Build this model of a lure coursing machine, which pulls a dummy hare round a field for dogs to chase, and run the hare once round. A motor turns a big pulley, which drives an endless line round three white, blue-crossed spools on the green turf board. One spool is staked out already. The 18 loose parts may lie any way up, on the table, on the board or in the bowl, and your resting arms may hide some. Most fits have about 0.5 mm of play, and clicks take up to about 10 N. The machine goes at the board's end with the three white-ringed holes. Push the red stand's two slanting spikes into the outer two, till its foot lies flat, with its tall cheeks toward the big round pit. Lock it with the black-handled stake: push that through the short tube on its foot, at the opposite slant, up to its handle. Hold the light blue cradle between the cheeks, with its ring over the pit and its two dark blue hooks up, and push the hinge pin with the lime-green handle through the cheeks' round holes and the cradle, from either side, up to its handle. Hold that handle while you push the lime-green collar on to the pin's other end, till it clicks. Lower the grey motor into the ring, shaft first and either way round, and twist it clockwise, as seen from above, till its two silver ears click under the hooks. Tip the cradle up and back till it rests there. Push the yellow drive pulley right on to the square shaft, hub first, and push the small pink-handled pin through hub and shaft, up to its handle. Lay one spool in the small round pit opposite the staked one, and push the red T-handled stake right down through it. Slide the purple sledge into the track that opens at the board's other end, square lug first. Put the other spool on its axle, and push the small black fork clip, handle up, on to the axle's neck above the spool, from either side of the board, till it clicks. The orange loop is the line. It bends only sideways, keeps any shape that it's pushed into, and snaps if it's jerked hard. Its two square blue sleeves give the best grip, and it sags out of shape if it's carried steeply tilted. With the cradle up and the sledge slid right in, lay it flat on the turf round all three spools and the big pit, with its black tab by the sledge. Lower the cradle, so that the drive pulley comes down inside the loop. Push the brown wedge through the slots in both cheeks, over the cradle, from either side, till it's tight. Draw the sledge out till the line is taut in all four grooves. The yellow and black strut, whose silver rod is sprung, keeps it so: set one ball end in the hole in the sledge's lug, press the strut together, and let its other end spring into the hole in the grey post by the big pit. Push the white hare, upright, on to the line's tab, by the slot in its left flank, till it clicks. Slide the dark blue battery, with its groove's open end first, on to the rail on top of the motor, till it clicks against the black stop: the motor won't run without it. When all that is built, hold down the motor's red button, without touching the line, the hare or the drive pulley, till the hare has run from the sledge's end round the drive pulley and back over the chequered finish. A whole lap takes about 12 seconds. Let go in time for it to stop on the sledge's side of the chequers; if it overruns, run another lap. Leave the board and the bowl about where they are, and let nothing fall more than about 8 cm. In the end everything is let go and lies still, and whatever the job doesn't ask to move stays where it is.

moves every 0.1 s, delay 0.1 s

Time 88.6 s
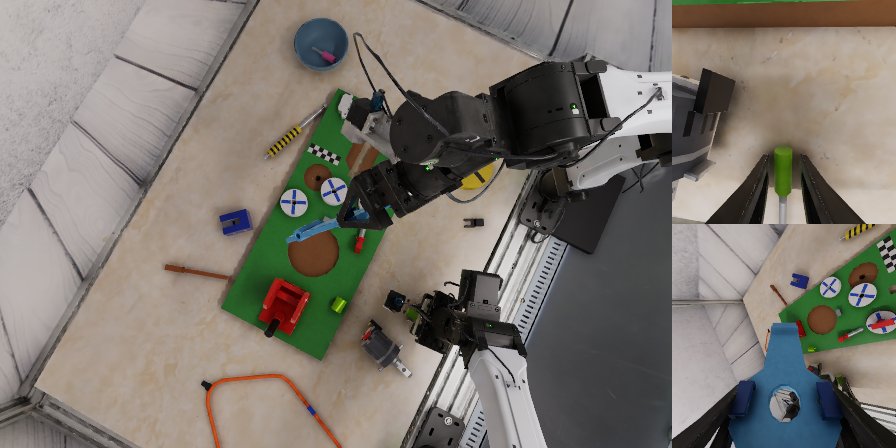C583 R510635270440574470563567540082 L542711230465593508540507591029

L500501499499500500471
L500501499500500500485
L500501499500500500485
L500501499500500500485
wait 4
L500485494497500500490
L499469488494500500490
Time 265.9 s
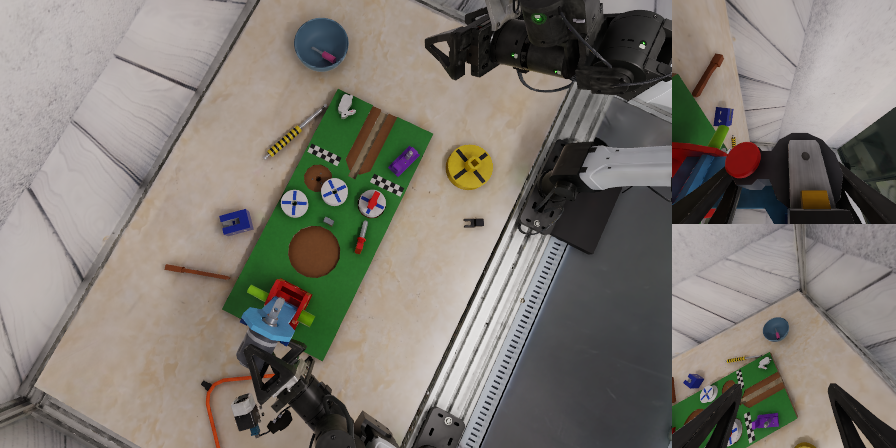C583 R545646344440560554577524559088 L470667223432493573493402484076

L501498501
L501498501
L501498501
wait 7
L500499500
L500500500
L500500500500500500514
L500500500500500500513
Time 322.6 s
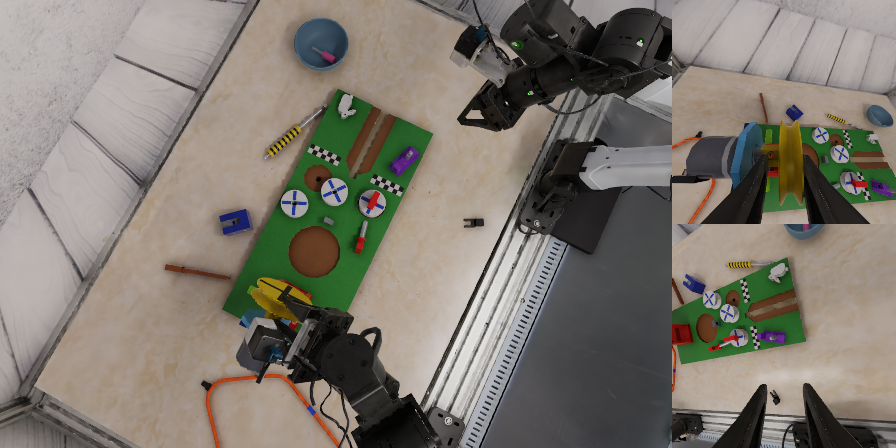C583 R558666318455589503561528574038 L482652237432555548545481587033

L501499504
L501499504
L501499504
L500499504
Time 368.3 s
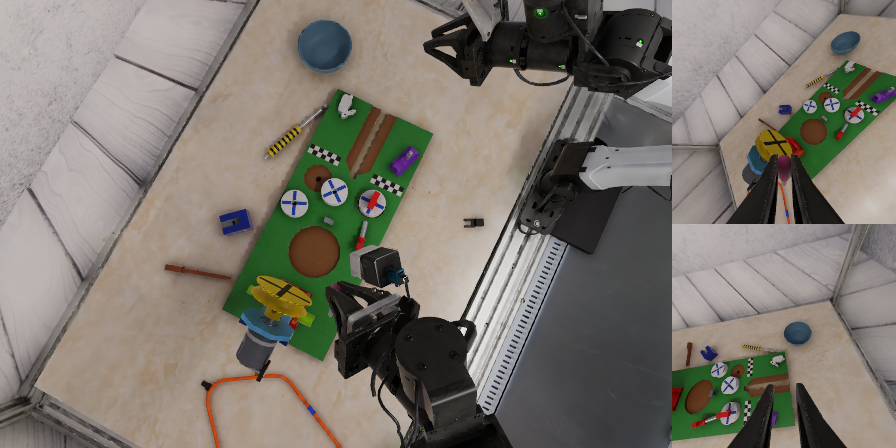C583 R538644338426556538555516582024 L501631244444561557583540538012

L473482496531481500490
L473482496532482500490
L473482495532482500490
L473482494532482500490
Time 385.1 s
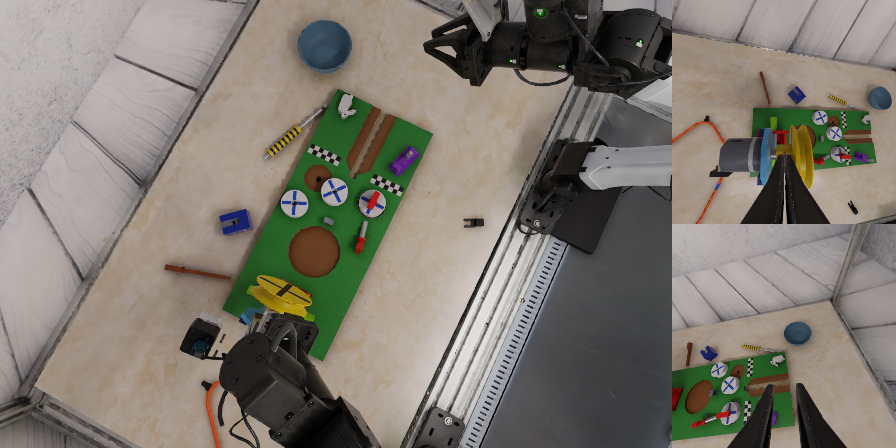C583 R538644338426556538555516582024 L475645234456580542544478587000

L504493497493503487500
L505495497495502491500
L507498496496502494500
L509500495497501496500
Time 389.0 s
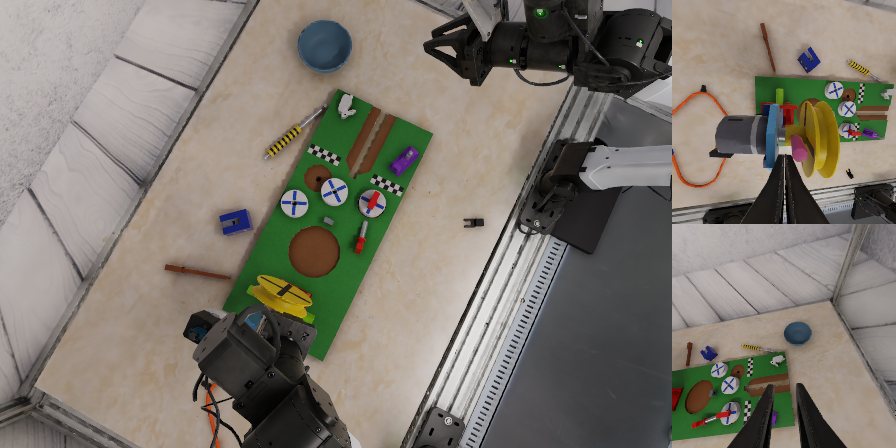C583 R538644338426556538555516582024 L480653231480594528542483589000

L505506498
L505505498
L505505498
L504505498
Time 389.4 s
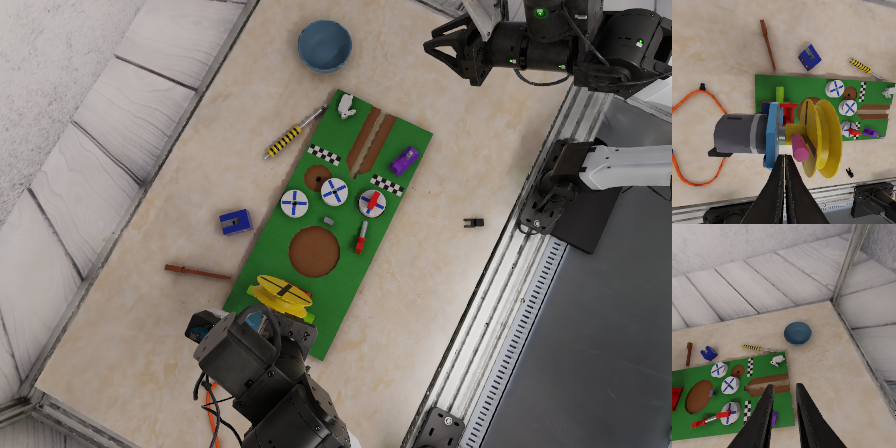C583 R538644338426556538555516582024 L480654230481594527542483589000

L503503499
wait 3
L500494499501500502500
L499488499503500503500
L498483498504500505500
L498478497505500506500
L497472497506500508500
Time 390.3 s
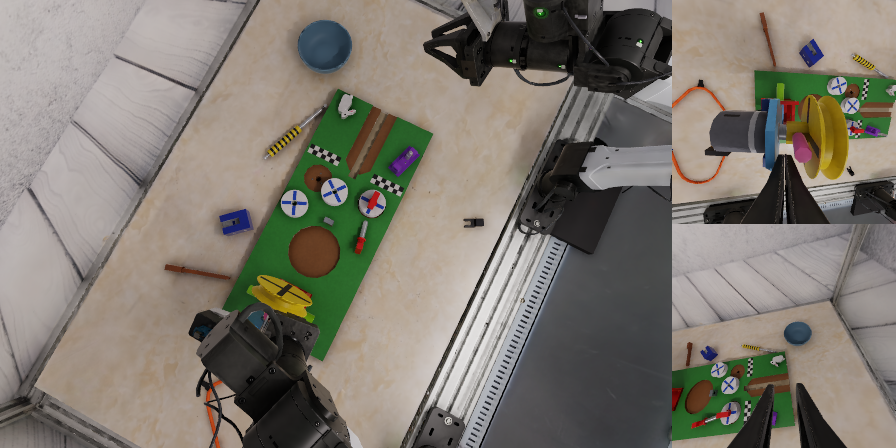C583 R538644338426556538555516582024 L481655230482595526542483589000

L495468497507499509500
L493472500507499509500
L492477504507499508500
L491481507506500507500
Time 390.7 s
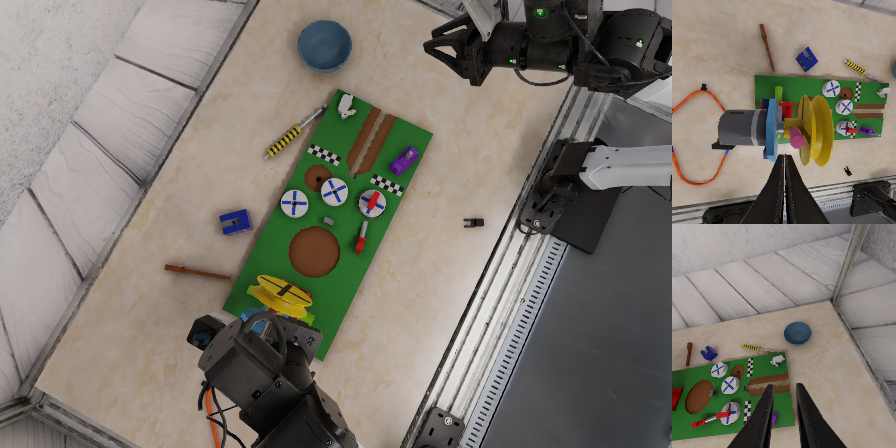C583 R538644338426556538555516582024 L481651230479593529542482589000

L490483509506500508500
L490483508506500507500
L490485509506500507500
L490485510506499507500
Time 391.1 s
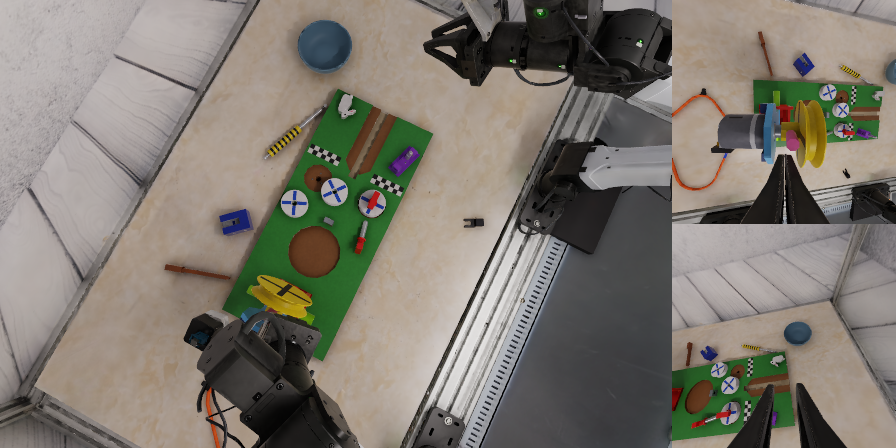C583 R538644338426556538555516582024 L480650231477592532543480588000

L491486509505499507500
L491487509505499506500
L490488509504500506500
L490488507504499506500
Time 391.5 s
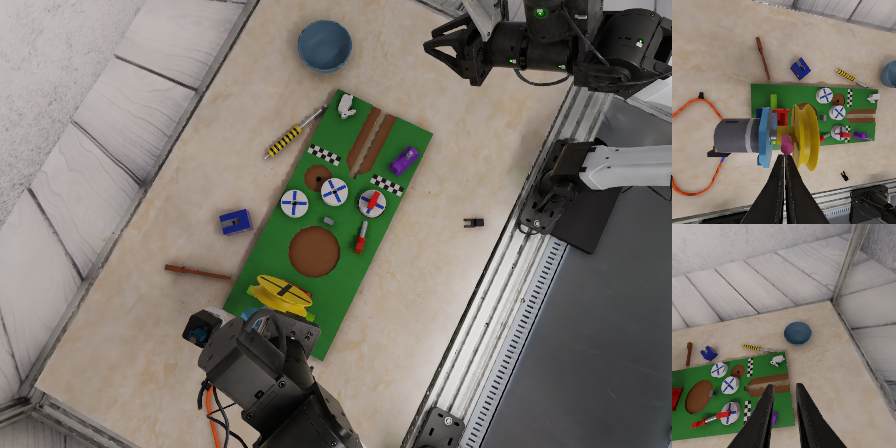C583 R538644338426556538555516582024 L480649233475591534543479588000

L490488506504499506500
L491489506503499505500
L492490505503500505500
L492490504503500505500
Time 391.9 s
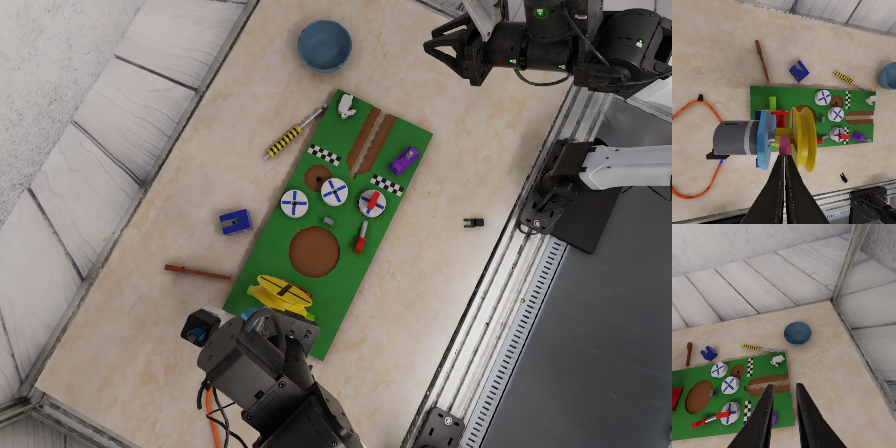C583 R538644338426556538555516582024 L479648233474590535543478588000

L492491504502500505500
L493491503502499504500
L494493502501500503500
L497498502
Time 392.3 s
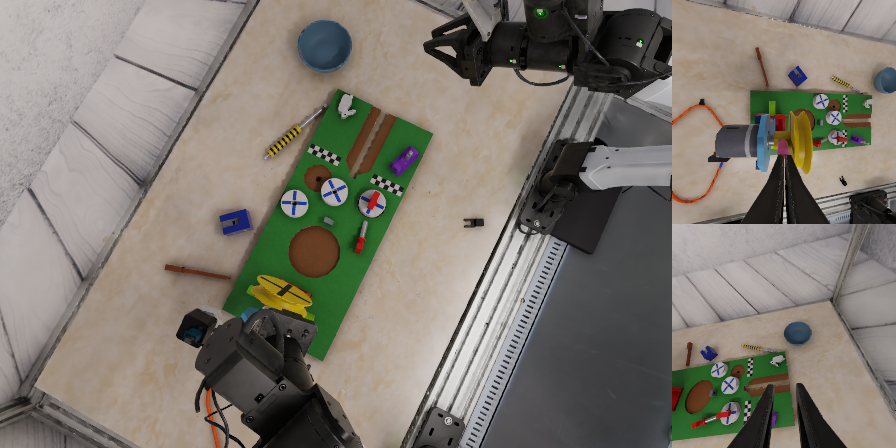C583 R538644338426556538555516582024 L478646234471589536543478587000

L498501500
L499503500
L500503500
hold
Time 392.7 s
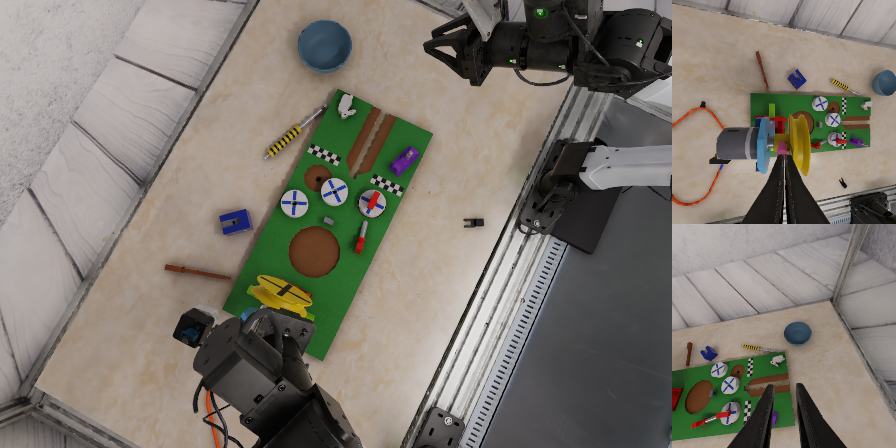C583 R538644338426556538555516582024 L477646235471588537543478587000

hold
hold
L500502500500500501500
L500503500
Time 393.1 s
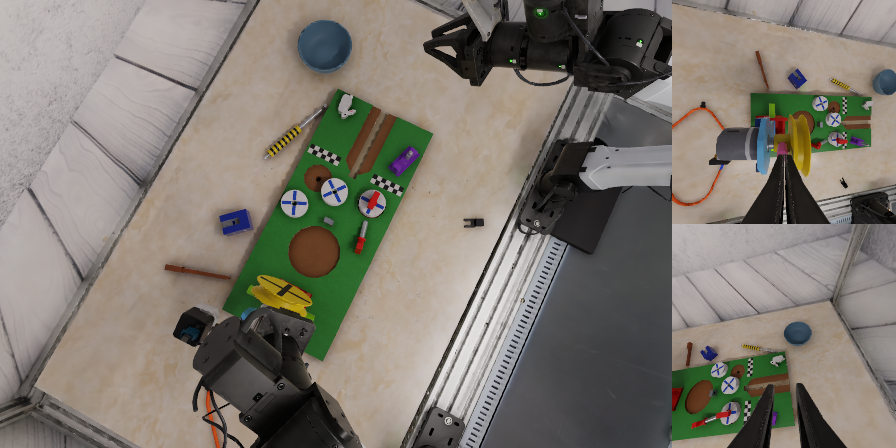C583 R538644338426556538555516582024 L477646235471588536544479587000

L500505500
L501507499
L502507499
L502505499
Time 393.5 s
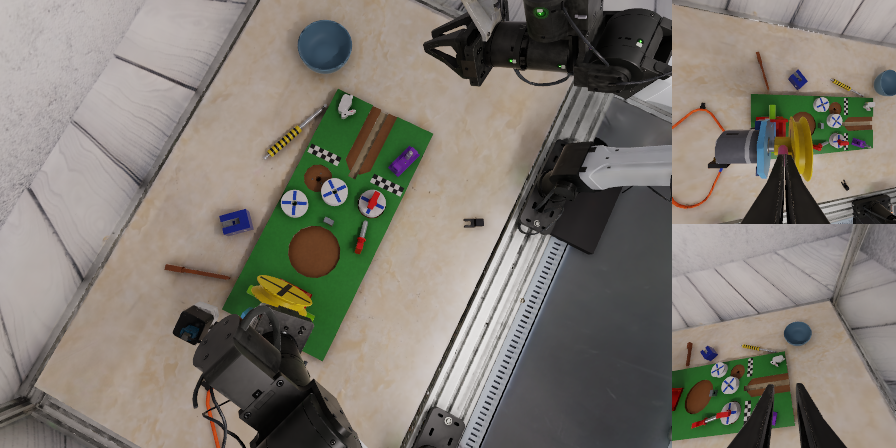C583 R538644338426556538555516582024 L477647235470588536544479587000

L503504499
L504504499
L504503499
L505500498
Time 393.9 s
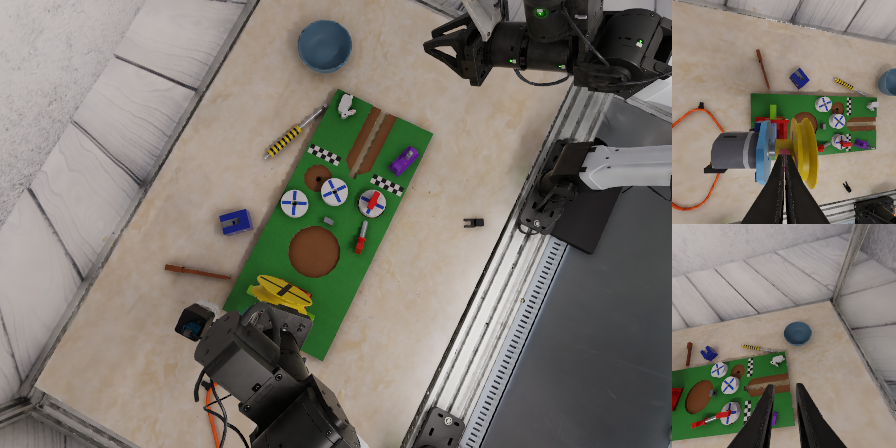C583 R538644338426556538555516582024 L476650235470589536544479588000

L507501496500500499500
L509504495499500498500
L510506494498500497500
L511509493497500496500
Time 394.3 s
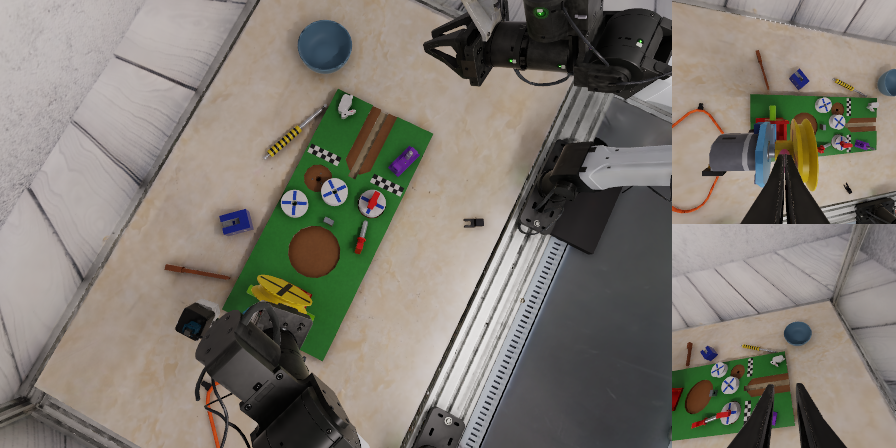C583 R538644338426556538555516582024 L476650235470588536544479587000

L512511492496500495500
L513514492495500494500
L514516491494500493500
L515518490493500492500
L515518490494500492500
L515518490494500492500
L515518490494500492500
L515518490494500492500
L515518490494500492500
L513517491494500492500
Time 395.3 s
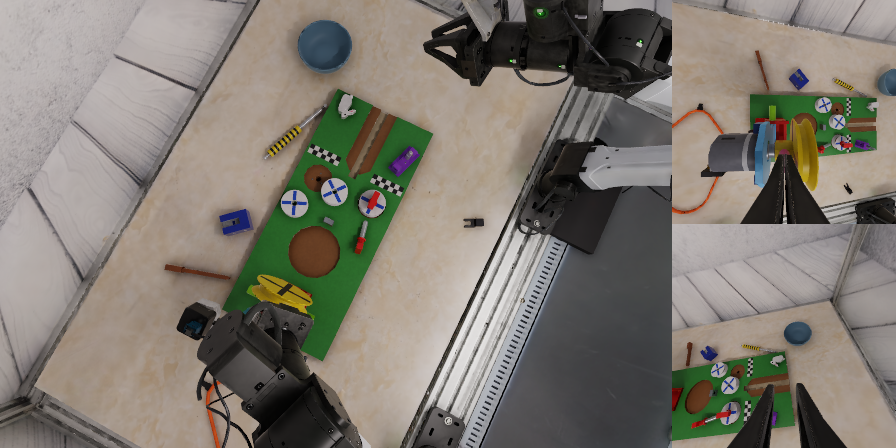C583 R538644338426556538555516582024 L476650236470588536544479587000

L513517491494500492500
L513517491494500492500
L510510493495500494500
L506503495497500496500
L503496497498500498500
L499489500500500499500
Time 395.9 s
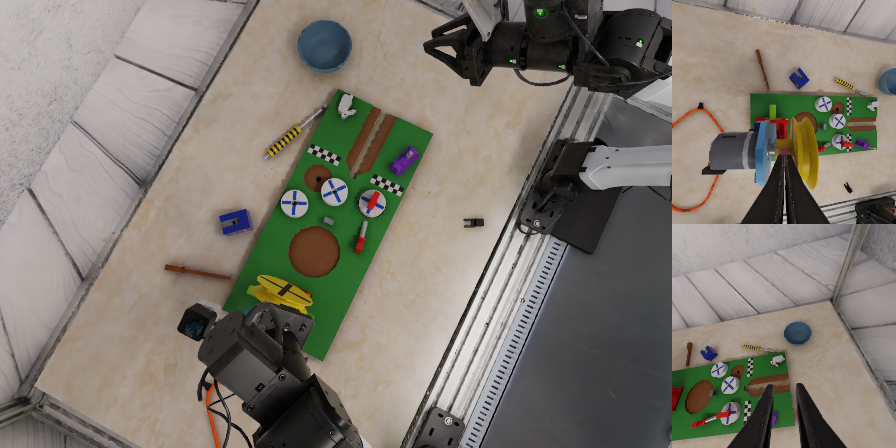C583 R538644338426556538555516582024 L477650235470589535544480588000

L498490501
L497491502
L499494500
L499495501
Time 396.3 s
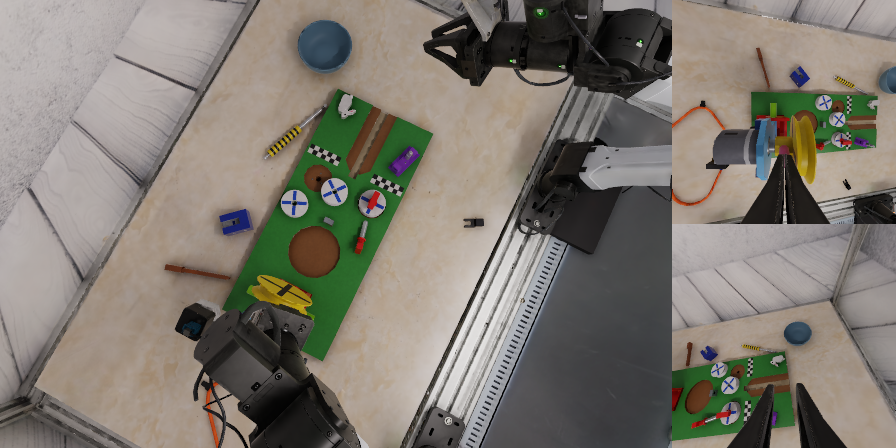C583 R538644338426556538555516582024 L477649235471590534544480588000

L498495501
L498494502
L498495502
L499496502
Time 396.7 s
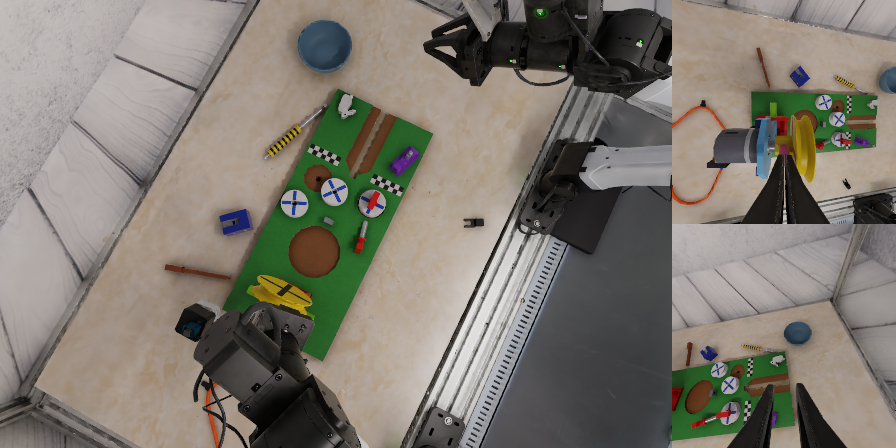C583 R538644338426556538555516582024 L477648235471589535544480588000

hold
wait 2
R494510492494502497500 L501496488500499502500
R489520483487505494500 L503493475500497503500
R484526476484505492500 L508499463499495502500
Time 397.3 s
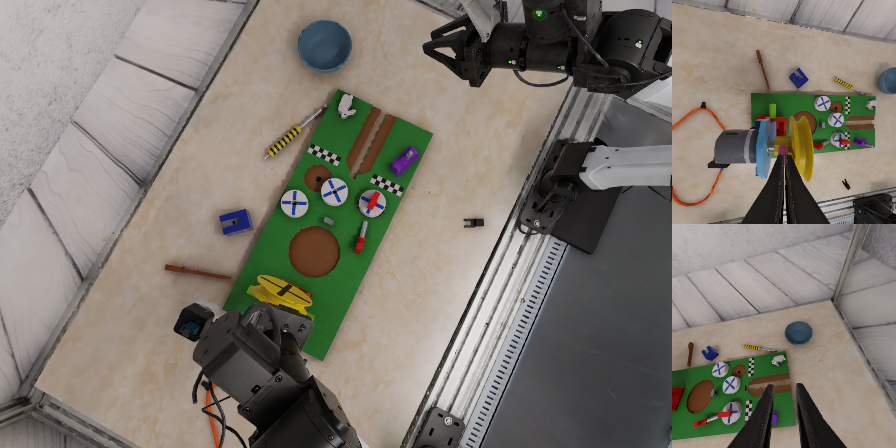C583 R537645336427557537555518582024 L477648235471589535544480588000

R485526477485507491500 L512503455499494503500
R487521479487508491500 L514508455499494503500
R491513486491507493500 L509507467499496503500
R491513485492507493508 L507509469499496504500
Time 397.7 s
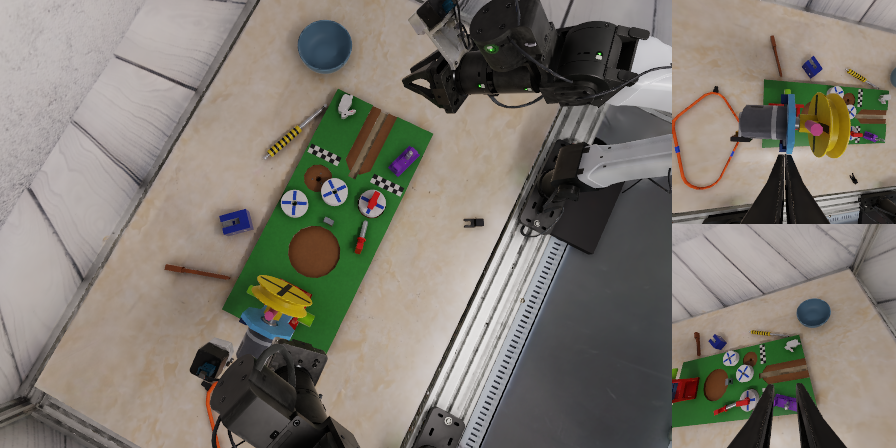C583 R530653327433569528558524578024 L482651222471590531540482590000

R490516483492508492508 L506512467498495504500
R486519477491507490505 L510517460497494503500
R490516483493507491500 L507510467498495504500
R491517484494507490517 L507510468499495504500
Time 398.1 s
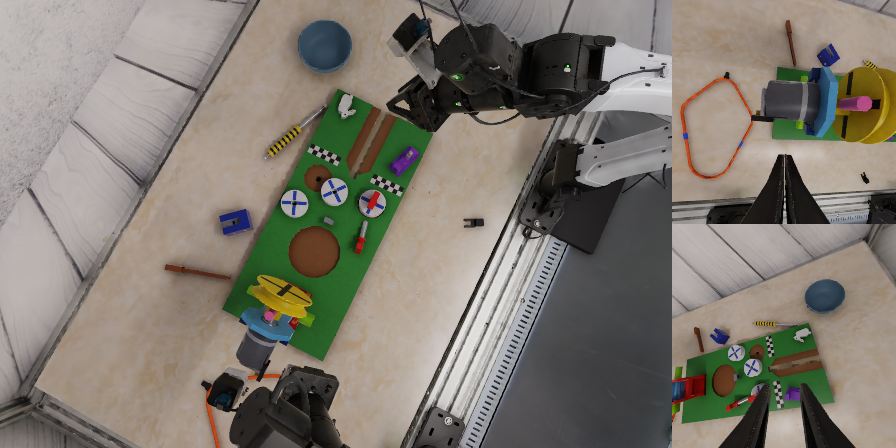C583 R526659320440576524562526574032 L486656212470591528536484592000

R491518482495508490517 L508513467498495504500
R487521477495508489509 L511518460497494503500
R492518484497507491500 L507512470498496503500
R493519484498508490517 L505509474499496503500
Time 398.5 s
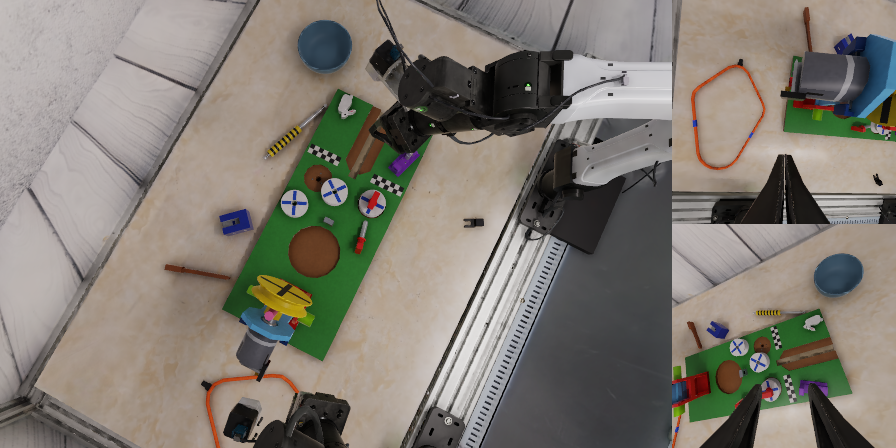C583 R521663313447582521566525571048 L489660204468591525533486593000

R491518482498508489517 L505510476499497503500
R486519478499508488509 L507513474498496502500
R485525476499507487515 L508511476498497502500
R488528477501508486515 L506509481499497502500
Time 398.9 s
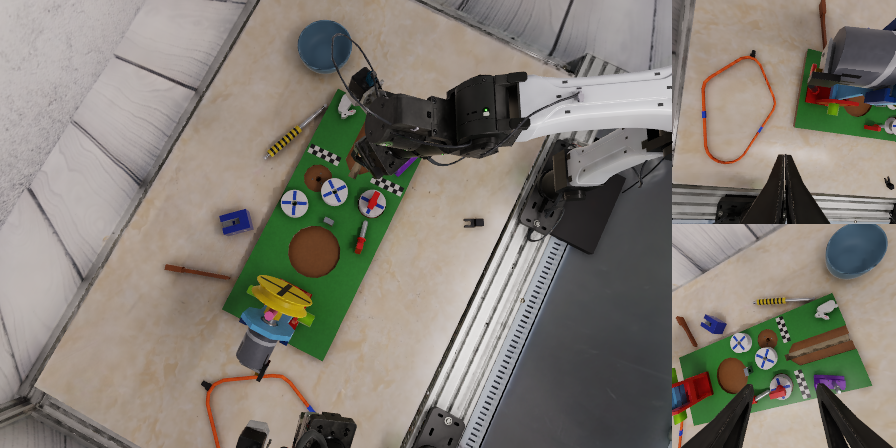C583 R515670304456588520572521567068 L491664195466592522529487595000

R489527479502508487508 L505509483499497502500
R488528480503508488500 L504507488
R490528483504507489500 L502504492
R492527487504506490500 L500502495
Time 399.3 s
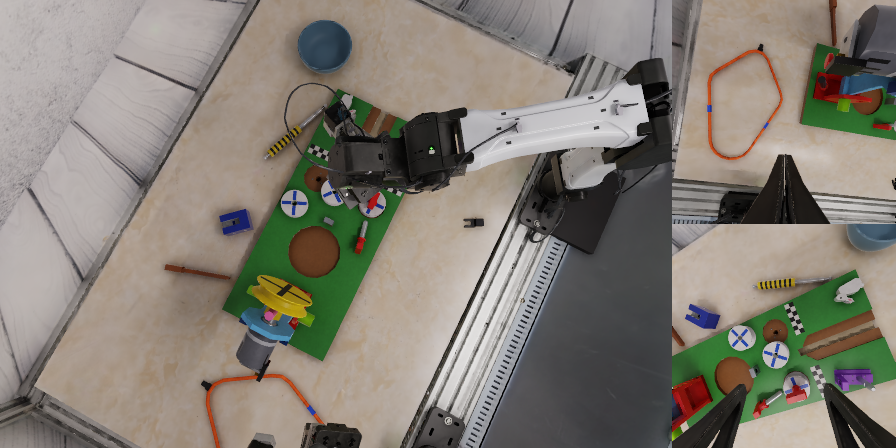C583 R509677296465592520575515564079 L493666191466592521527488596000

R497520494504505492500 L500502495
R499517498505505493500 L500503496
R500515500505504494500 L501503496
R499516499505503494500 L500502496
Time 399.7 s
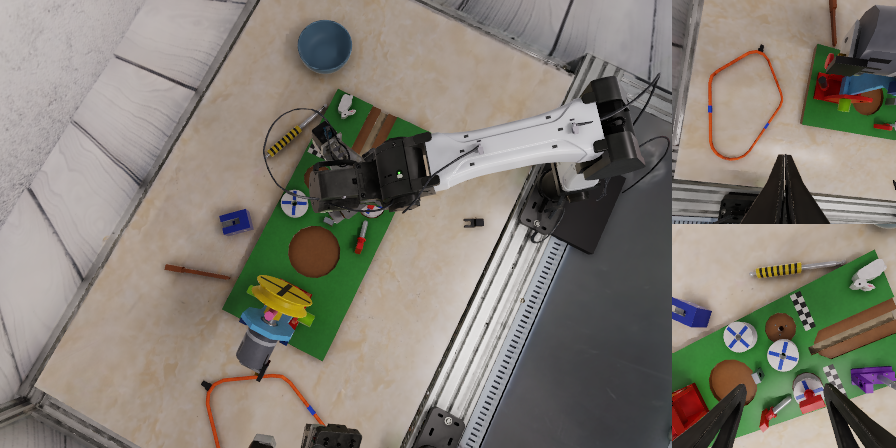C583 R505685291472593522579509561079 L493666191465591521527488596000

R501517499505502494500 L499500497
R502514501504502494500 L499500498
R503511502504502495500
R502510502504502495500
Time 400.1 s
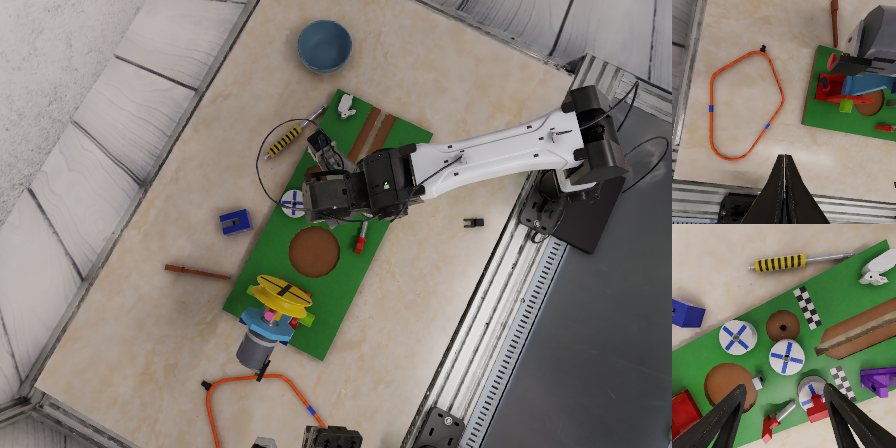C583 R504688289474594523579507560079 L493666190464591521526488596000

R502512501504502495500
R502513501505501495500
R504513501505501494500
R504510502505501495500
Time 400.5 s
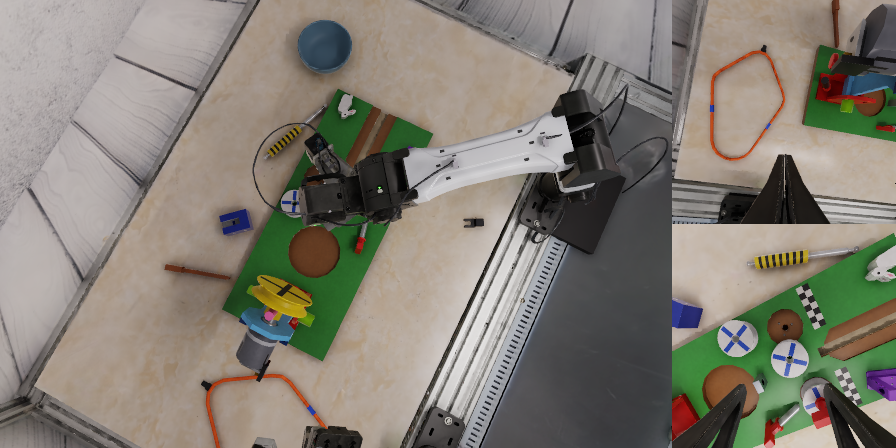C583 R503690288476594523580506560079 L493666190464591520526489596000

R504507503504501496500
R505505505504501496500
R505505505504501496500
R505505505504501496500
R505505505504501496500
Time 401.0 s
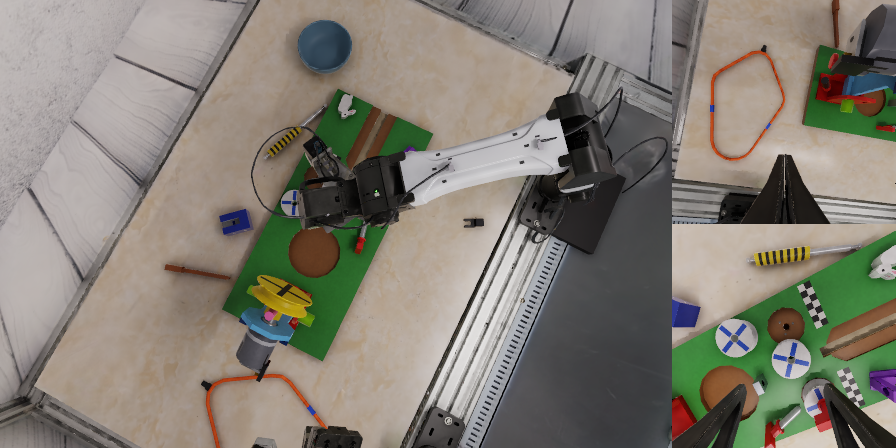C583 R503691288476594524580505560079 L493666190464591520526489596000

R505504504503501497500
R504503503503501497500
R503501501
hold
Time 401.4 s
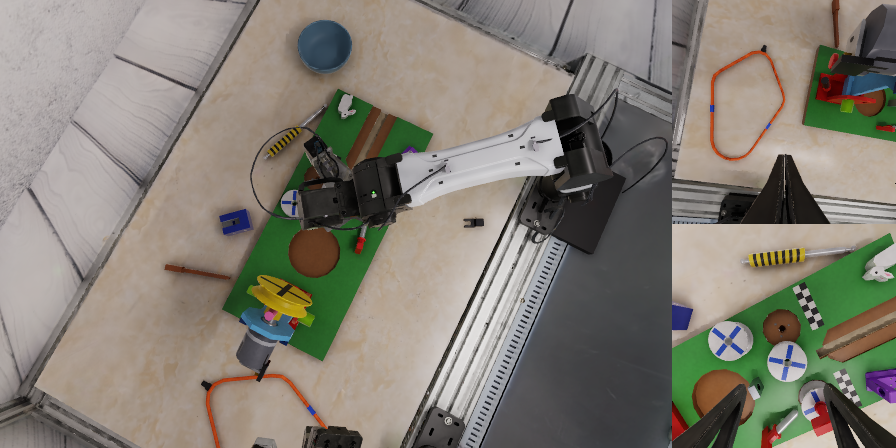C583 R503692289478594527581502559079 L493666190464591520526489596000

hold
hold
hold
hold
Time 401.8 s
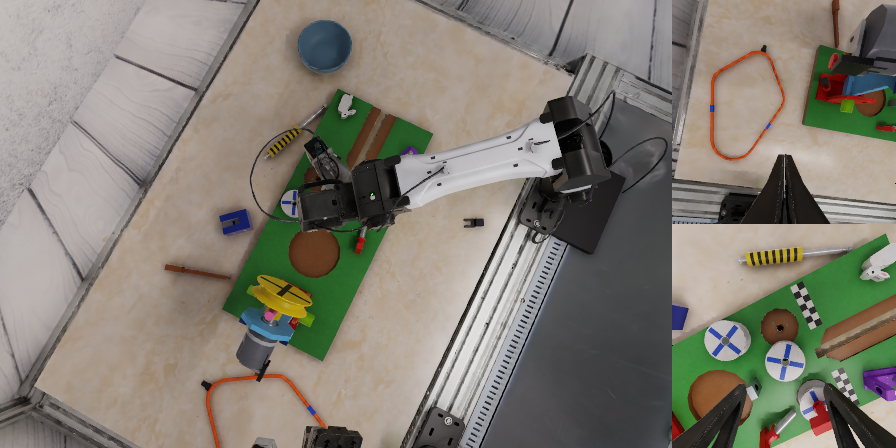C583 R504692289479594528581500559079 L493666190464591520526489596000

R497509503
R495517506
R495519507
R498523507501500498500
R500522509
R501521509
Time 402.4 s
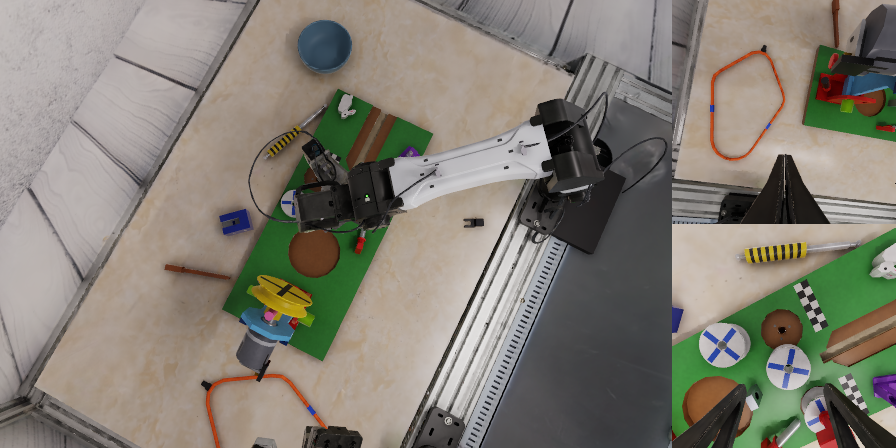C583 R502696289479594528581500559079 L493666190464591520526489596000

R502519509
R501516508
R501515508501499498500
R502516508
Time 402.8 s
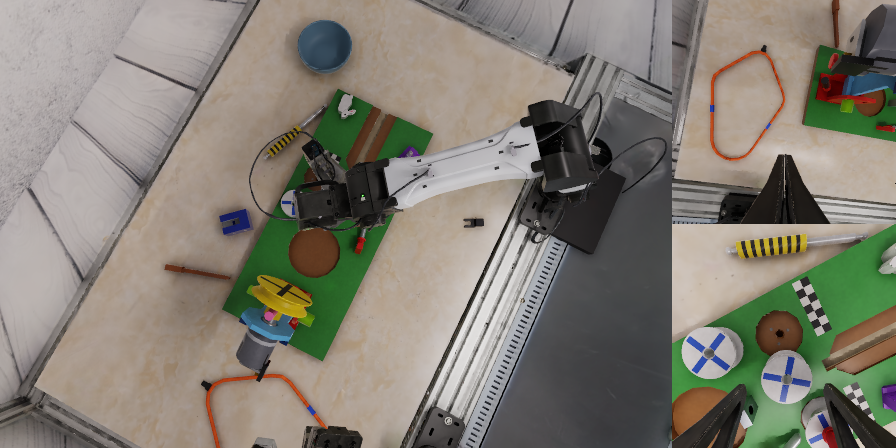C583 R502700290480594528581500558079 L493666190464591520526489596000

R503517508501500497500
R504515508
R503512507
R503509506
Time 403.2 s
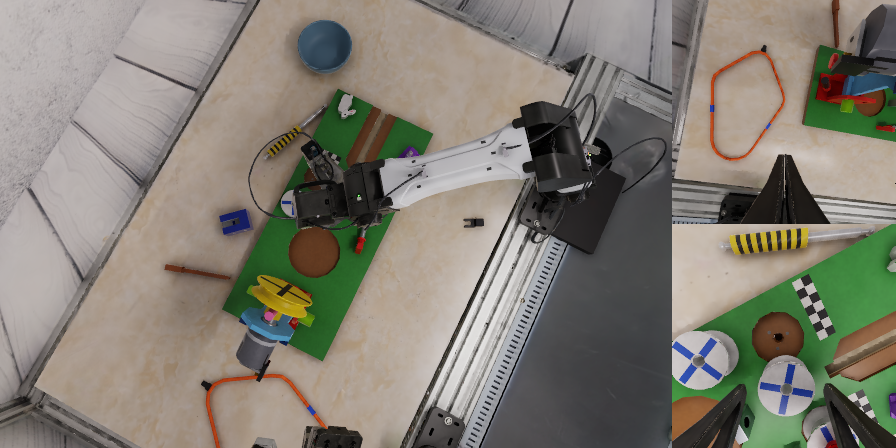C583 R502702291481594529581499558079 L493666190464591520526489596000

R504507505
R504507505
R504507505
R503506504
